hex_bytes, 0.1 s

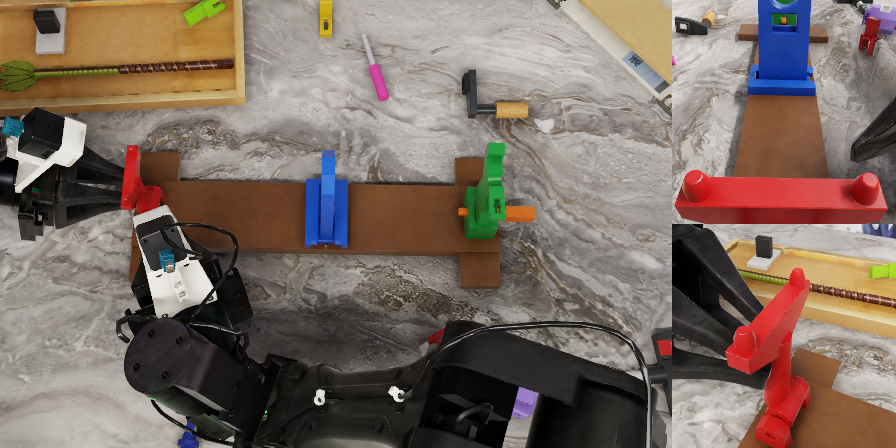R -138 761 274, -38 30 87, 92 1 40, 28. L -180 761 330, 97 25 -1, -1 -1 -100, 15. Camera 834, 2 93 36, 100 -3 0

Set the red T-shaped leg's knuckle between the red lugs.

800800800800800800B12800800800800800800FFF
